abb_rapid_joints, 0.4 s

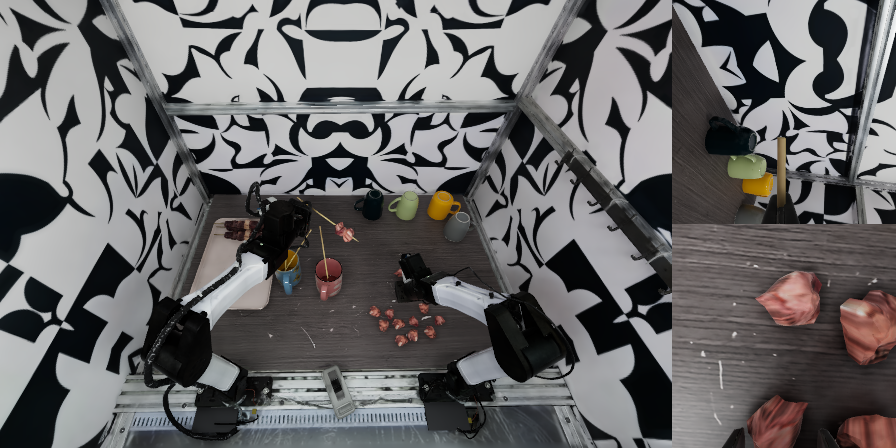R joints 22 85 39 -23 7 14, 283 -210 20, 38 3 -92, 12 -99 2, 42. L joints -26 86 64 9 -7 -86, 445 107 280, 91 -33 -25, 20 -18 96, 3. Camera -128 41 909, 62 -2 -78, -2 -100 1
T_ROB_R: MoveAbsJ [22.4,85.1,38.8,-22.8,7.1,14.1], vmax, fine, tool0;
T_ROB_R: g_MoveTo 41.9;
T_ROB_L: MoveAbsJ [-25.9,86.1,63.7,8.9,-7.1,-85.8], vmax, fine, tool0;
T_ROB_L: g_MoveTo 2.6;

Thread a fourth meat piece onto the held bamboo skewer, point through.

T_ROB_R: MoveAbsJ [22.3,85.9,37.5,-18.7,6.5,13.6], vmax, fine, tool0;
T_ROB_R: g_MoveTo 32.6;
T_ROB_L: g_MoveTo 0.0;
